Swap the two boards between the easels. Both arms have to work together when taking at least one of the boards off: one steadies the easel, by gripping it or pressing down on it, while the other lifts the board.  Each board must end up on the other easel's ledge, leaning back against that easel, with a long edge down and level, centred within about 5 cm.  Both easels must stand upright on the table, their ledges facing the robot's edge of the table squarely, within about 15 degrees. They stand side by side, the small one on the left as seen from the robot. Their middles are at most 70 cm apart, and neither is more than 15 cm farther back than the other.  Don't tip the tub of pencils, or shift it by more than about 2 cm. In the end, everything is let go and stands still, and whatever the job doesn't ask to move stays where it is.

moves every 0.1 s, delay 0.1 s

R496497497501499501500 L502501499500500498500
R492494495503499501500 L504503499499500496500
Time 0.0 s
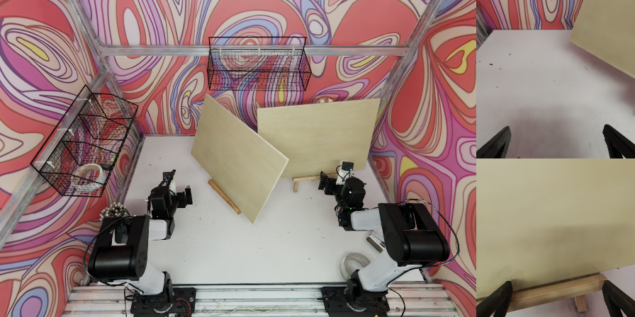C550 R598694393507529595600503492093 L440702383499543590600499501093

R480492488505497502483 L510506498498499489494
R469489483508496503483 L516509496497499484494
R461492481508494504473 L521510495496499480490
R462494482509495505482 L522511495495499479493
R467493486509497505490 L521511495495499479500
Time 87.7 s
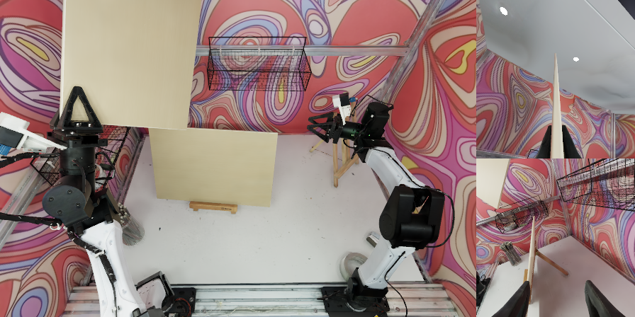C550 R564632403406502533532526591060 L431560344513423563580471448008

R538491513501516493500 L501499500498510493493
R539496514500516492506 L501499499499510493493
R539501515499515492506 L501499499499511492493
R540504516498515492500 L501499499499511492493
R529512514496511494500 L501499499499509494493
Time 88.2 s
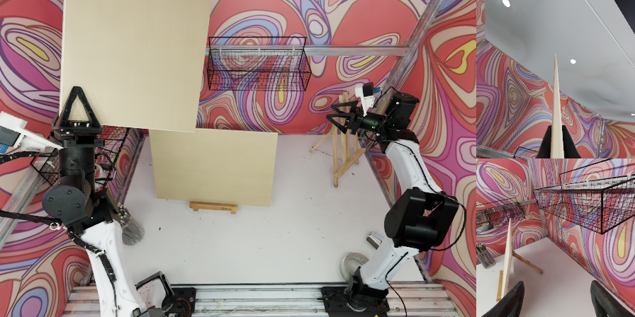C550 R581623408414506551551512585069 L431560344513423563572464441008

R529522518493510494505 L501499499499509494493
R532526521492511493505 L501499500499509493493
R538524523493512492500 L501499500499510493493
R528523516493510494500 L500499500499508494493
R529527516493509493500 L499499499499508494493
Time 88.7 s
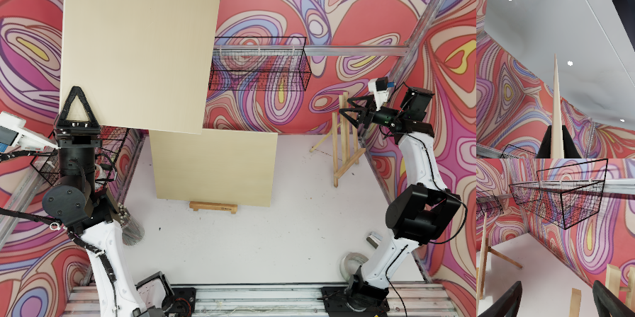C550 R594625415423513562563506577073 L431560344513423562564459436008

R527531519492509492500 L500499500499508494493
R528533522492508491500 L500500500498509494493
R521532515491507493500 L500500500499507495493
R516534512490506494500 L500500501499506495493
R513533509490505494500 L500500501499506496493
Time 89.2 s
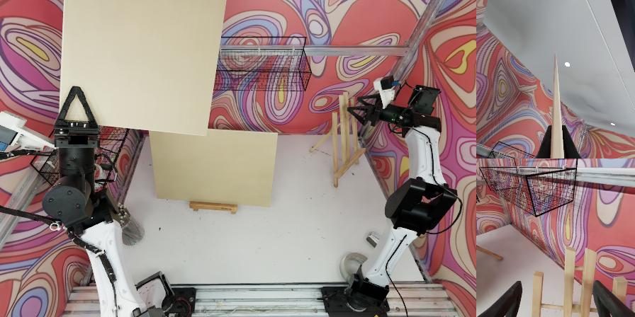C550 R603630422429521568569501572073 L431559344513423562558455432008

R511530510492504494500 L499500501499505496493
R510531509491504495500 L499500501499505496493
R508530507491503496500 L499500501499504496493
R508527506492503497500 L499500502499504496493
R506525504492502497500 L499500502498504497493
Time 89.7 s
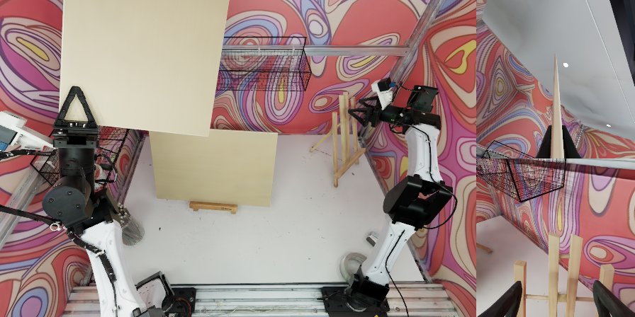C550 R607635425433527569571497570073 L431559344513423562555454430008

R505525504492502498500 L498500501499503497493
R504525504492502498500 L499500501499503497493
R503525504492502498500 L499500501499503498493
R502523503492502499500
R501519501493501499500
